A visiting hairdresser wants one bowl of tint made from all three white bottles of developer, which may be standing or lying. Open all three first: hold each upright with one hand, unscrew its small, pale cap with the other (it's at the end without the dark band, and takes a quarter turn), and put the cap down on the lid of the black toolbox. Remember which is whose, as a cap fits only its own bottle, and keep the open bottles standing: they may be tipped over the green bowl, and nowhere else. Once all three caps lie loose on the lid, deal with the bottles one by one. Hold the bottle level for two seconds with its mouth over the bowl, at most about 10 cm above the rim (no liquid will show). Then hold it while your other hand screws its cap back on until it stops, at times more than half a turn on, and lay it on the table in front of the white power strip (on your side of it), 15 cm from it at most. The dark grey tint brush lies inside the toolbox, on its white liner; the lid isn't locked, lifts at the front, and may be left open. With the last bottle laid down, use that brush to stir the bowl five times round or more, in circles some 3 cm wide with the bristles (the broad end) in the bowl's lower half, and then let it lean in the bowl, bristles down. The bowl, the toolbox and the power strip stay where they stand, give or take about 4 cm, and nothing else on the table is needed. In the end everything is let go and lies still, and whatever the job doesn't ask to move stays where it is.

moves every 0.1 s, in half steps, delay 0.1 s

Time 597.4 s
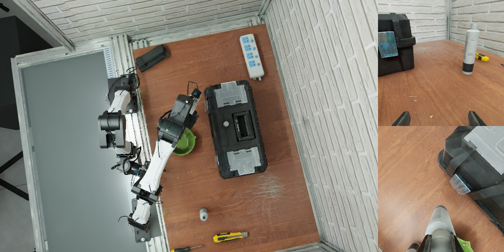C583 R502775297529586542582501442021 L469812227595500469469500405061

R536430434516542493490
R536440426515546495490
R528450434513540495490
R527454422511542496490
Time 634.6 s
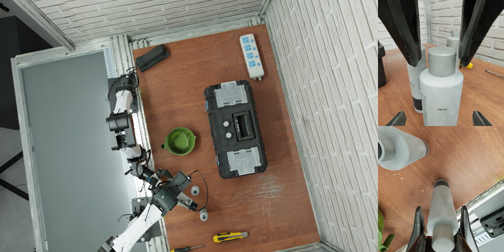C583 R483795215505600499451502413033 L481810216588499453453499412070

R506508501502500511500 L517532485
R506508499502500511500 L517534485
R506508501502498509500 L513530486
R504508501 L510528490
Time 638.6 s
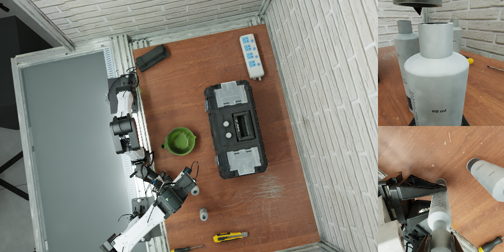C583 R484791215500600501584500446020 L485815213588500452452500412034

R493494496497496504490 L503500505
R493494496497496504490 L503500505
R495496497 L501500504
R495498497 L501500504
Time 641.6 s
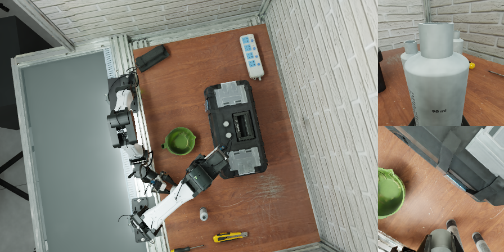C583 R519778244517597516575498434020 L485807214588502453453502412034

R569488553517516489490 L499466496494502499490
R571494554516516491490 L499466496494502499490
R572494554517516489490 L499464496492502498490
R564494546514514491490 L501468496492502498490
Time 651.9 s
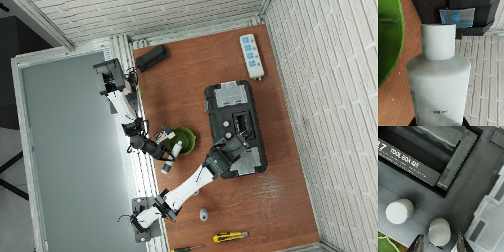C583 R542785262529592525565501424036 L481801248584530455527405487034

R506504509
R506498509
R505496507
R501496504
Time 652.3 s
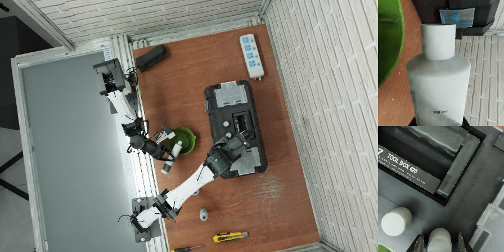C583 R544787263530592526565501424036 L481801248584530455527405487034

R498494502
R498494502
R498494502
R498492500
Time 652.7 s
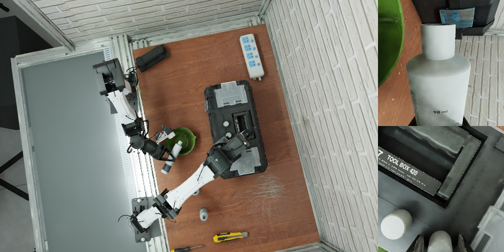C583 R544787263530592526565501424036 L481801248584530455527405487034

R496492499
R496492499
R498494500
R498492500
R498492500
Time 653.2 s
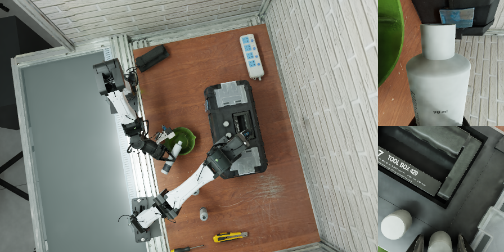C583 R544787263530592526565501424036 L481801248584530455527405487034

R498494500
R498494500
R498494500
R498494500
R498494500
R498494500
R498494500
R500494500
R502496500
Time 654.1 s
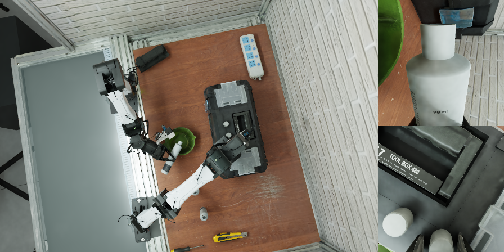C583 R543786263530592526565500424036 L481801248584530454527405487034

hold
hold
hold
R502500500500502500465 L502494500513504488490
R502500500500502500465 L502490498525508479490
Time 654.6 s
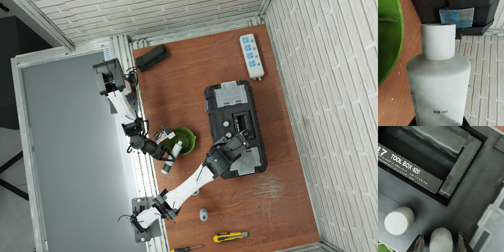C583 R543786263530592526565500424020 L481801248584530454526405486034

R502500502500502500482 L502488498537510471490
R502500502502500500481 L502490500541512468490
R502502502502500500481 L502494500546512467490
R502504502 L500496500550512466490
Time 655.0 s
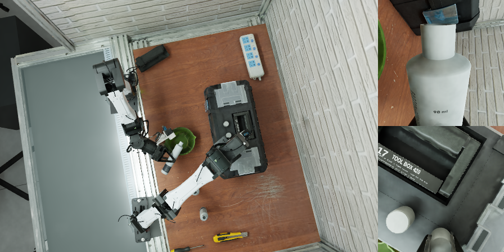C583 R543785263530592527565500424020 L482798247585525454511405470034

R502504500 L498500500552512466490
R502504500 L496502497552512466490
R502504500 L495502495552512464490
R502504500 L495504495552512464490
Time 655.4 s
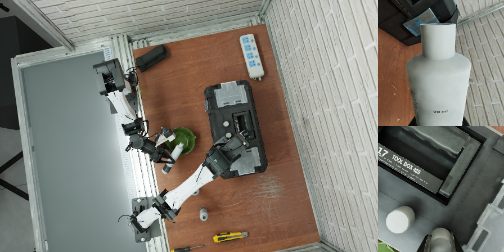C583 R543785263530591527565500424020 L482795247587520454493413451034

R502504500 L493508494553510462490
R502504500 L493512494553510462490
R500504500 L493514494553510462490
R500506498 L493516496553508462490
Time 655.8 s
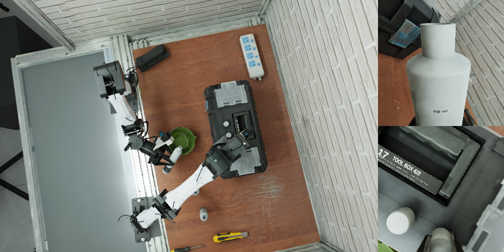C583 R543785263531591527565500424020 L482792245588513454476428434034

R495504495497500504490 L493516496553508462490
R488504489494500507490 L491518496555506462490
R488480489497500504490 L491522494556506467490
R489460492500500498490 L489524492558506469490
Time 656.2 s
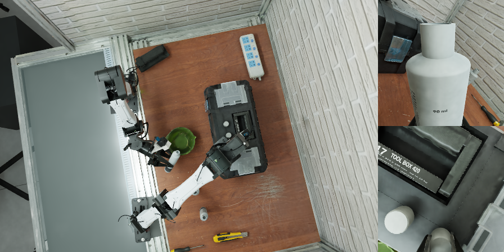C583 R542785262529592526565500424020 L482792244588507454463450421034

R484452488503496496490 L489520483558506469490
R474462480500494498490 L489514473558504469490
R453472462498490502490 L488506450551504470490
R437470450497486504490 L487500434545504473490
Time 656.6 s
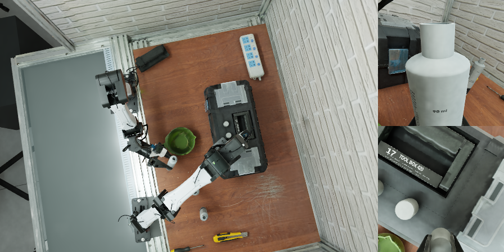C583 R540781260529592526566500425020 L482792241589506454457478413034

R432470445500484500490 L487506426537504477490
R435472448502484498490 L487518426535504481490
R435484448502484498490 L488532430526502485490
R437490448502484498490 L490540432517502489490
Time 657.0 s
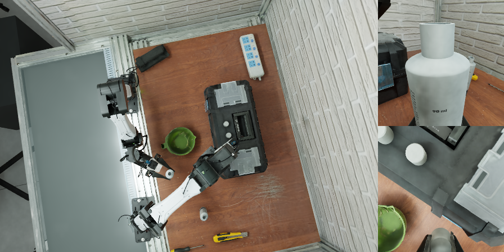C583 R527779251525593526571501430020 L481790229589502454454494411034

R452494457503486496490 L491540447511502494490
R452494457503486496490 L500540453507504495490
R450496457505486497490 L507542455503504496490
R445500452502486498490 L512548451
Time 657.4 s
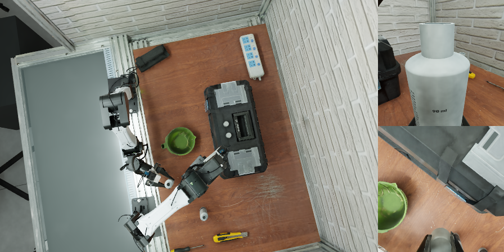C583 R517779243523593528575501434020 L481794221589500454454498411034

R440498446502486498490 L516560461503504496490
R439498448503486496490 L518566471
R436502446502484498490 L523568476
R453500462502488498490 L522554484
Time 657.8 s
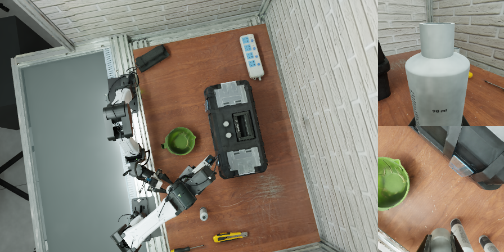C583 R507780233522593529579501438020 L483801216589499454454499411034

R453502462502486498490 L515550487
R448508456502486500490 L508552489
R434514445502486502490 L504564489502506500490
R447504458502488500490 L504562493504506501490
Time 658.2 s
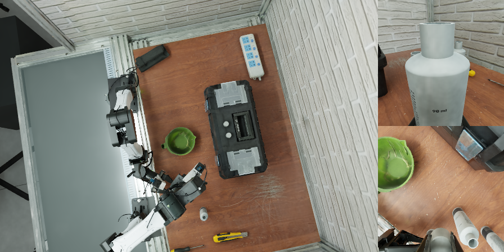C583 R499781226522592531581501442020 L485806214589498455455498411034

R443504459502486500490 L503552495506506501490
R443510459500486502490 L503538496504506501490
R440518455499486506490 L503532496
R454510466499490504490 L501534496504504501490
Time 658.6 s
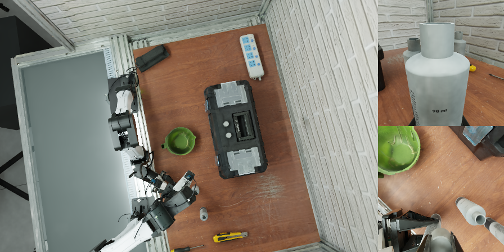C583 R490782220522591534584500446020 L486809214589498455455498411034

R461508473499490504490 L500536498506504501490
R464512478497490505490 L500534498508504502490
R464514476497492505490 L500532498506504501490
R468512477499492506490 L500532498506506501490
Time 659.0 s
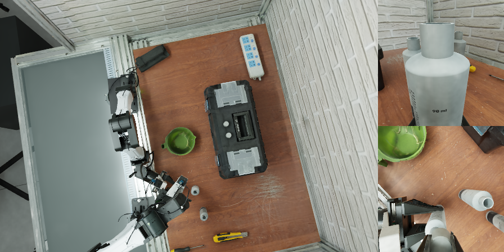C583 R486782216522591535586499449020 L486810214589498455455498411034

R473508482499494506490 L500532498506506501490
R478512487499494506490 L500530500508504502490
R480516490499494506490 L500520500506504501490
R482520490499496506490 L498510502
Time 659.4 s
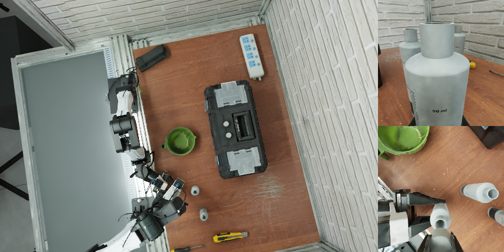C583 R483784214521591535587500450020 L486813214588499453453500412034

R484518490 L498506502
R487514493 L499506504
R491508496 L499506504
R494504499 L499504504
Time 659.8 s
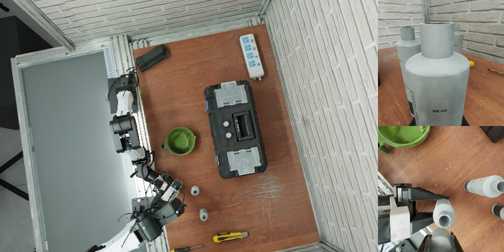C583 R481786212520592535587500450020 L486813214588500452452500412034

R496502501
R496502501
R496502501
R496502501
R498502500
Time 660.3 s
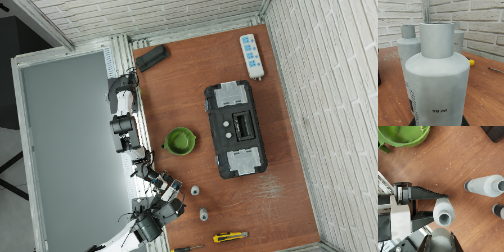C583 R481786213520592535587500450020 L486814214588500452452500412034

hold
hold
hold
hold
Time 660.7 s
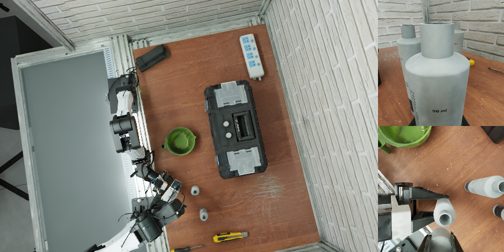C583 R481786213519591536587501451020 L486814214588500452452500412034

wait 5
R504504503
R509506508
R512508511
R516506513
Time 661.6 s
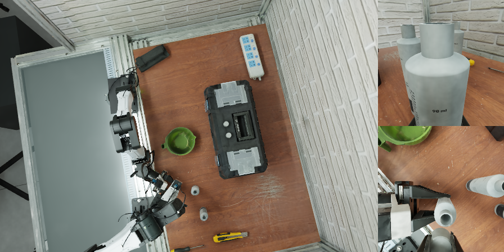C583 R481787213517592534587502451020 L486814214588500452452500412034

R516506513
R516508512
R512506509
R511508508
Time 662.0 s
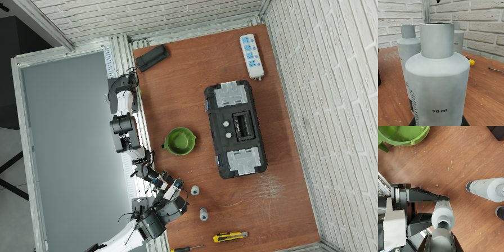C583 R482789213517592534587502451020 L486814214588500452452500412034

R509508508
R507512506
R507512506
R507508506503500495490
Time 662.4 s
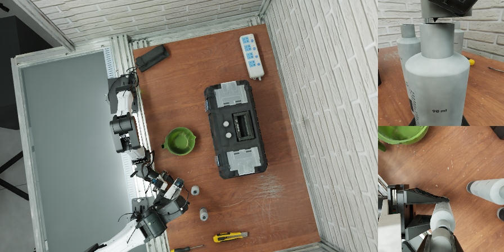C583 R483791214517592534587502451020 L486814214588501452452501412034

R505510505 L500496500
R502512502 L500494498
R500510502 L500494498
R500510502 L500494498
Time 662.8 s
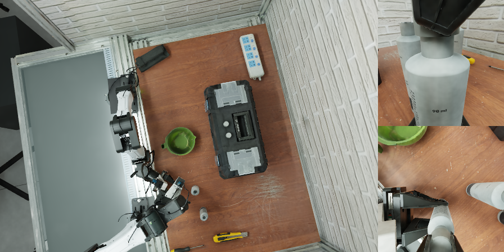C583 R484794214518592535587502451020 L486814214588501452452501412034

R500510502 L500494500
R500512502 L500494500
R500506502 L500494500
R498504502 L500494498
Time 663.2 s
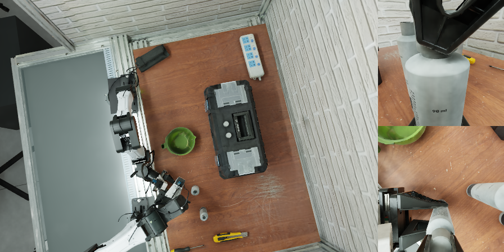C583 R484795214519592535587501451020 L486815214588501452452502412034

R498504502 L500494498
R498504502 L500494498
R498504500 L500494498
R498504500 L500494498
R498504500 L500494498
R498504500 L500494498
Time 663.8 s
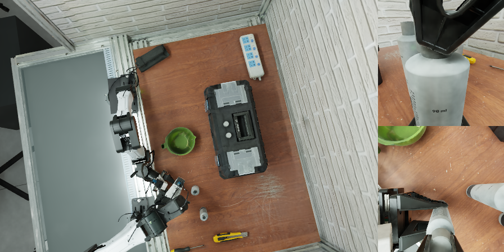C583 R484795215519591536587501451020 L486815214588501453453502412034

L500494498
L500494498
L500494498
R498502500498500502514 L500494498
R498502500498500502510 L500494498
R498502498498500502509 L500494498
R502494500
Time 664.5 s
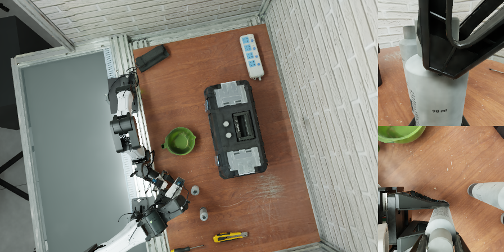C583 R483797214517592535587502451030 L486813214588499453453499412034

R504492503 L500508500
R504492501 L500508500
R499492496489496502500 L500508500
R496494491478492506500 L500508500
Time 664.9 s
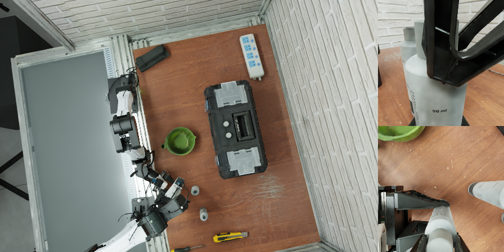C583 R483797214517593534587502451030 L486813214588499452452499412034

R498490491469486512500 L500506500
R502488492465482513500 L500506500
R502490492460480514500 L500506500
R498488489460480514500 L500504500
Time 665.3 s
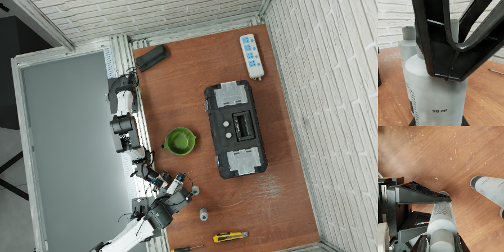C583 R483796214507598519591501458030 L486813214588500452452500412034

R500488492465482511500
R502488492469484510500
R501490494474486509500
R501492494482490507500
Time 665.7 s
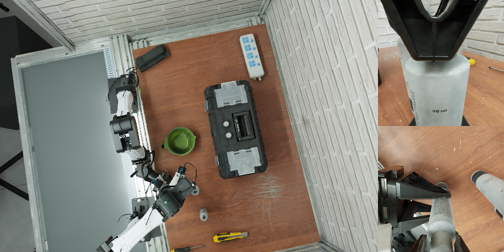C583 R484795215501600504594501466030 L486814214588501452452501412034

R500494492489494504500
R498494491494496501500
R499494494
R501494496
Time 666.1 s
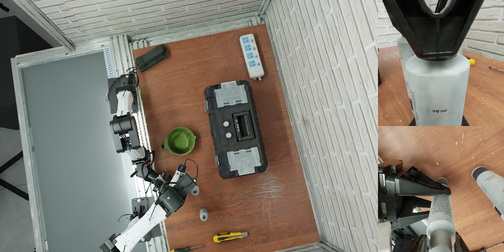C583 R484795215499600500595501468030 L486814214588501452452501412034

R500494498
R500496500
hold
hold
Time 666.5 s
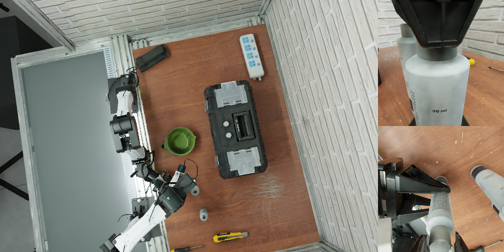C583 R484794214499600499595500469030 L486814214588501452452501412034

hold
hold
R500500500502504500470
R500504500502506500470
R500508500500510500481
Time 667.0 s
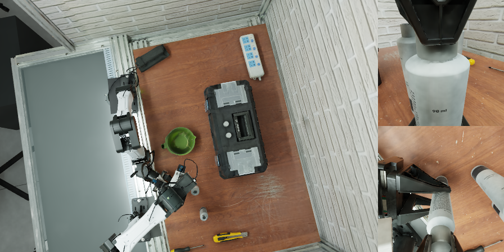C583 R484794214499600499595500469020 L486814214588501452452501412034

R500508500500514500481
R500512500500536500481
R500516500500556500490
R500520500500572500490
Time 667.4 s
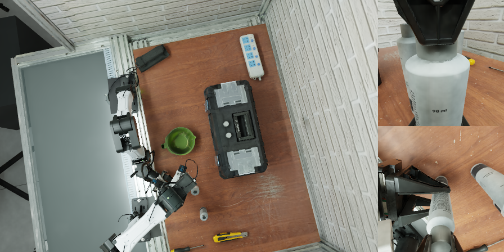C583 R484794214499600499591500458020 L486814214588501452452501412034

R500522500502582500490
R500524500502586500490
R500522502502588500490 L500494500
R498522502502592500490 L500490500
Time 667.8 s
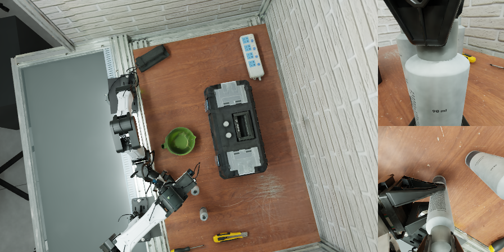C583 R484795214500600499571499430020 L486815214588502452452502412034

R498524502502596502490 L500490500
R500500500500500500490 L500492500
R500500500500500500490 L502492502
R502500500500494500490 L502492502
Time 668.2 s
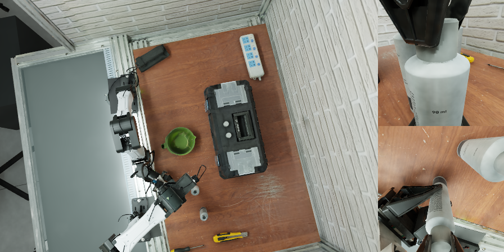C583 R484795215500600500558500418020 L486815214588502453453502412034

L500494500
R500504500500510500490 L500496500
R500506500500520500490
R500506500500528500490
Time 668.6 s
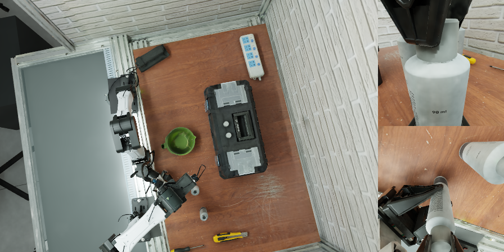C583 R484794215500600500557500418020 L486814214588501453453502412034

R500506500500536500490
R500506500500540500490
R502506500500542500490
R500500500500500500490
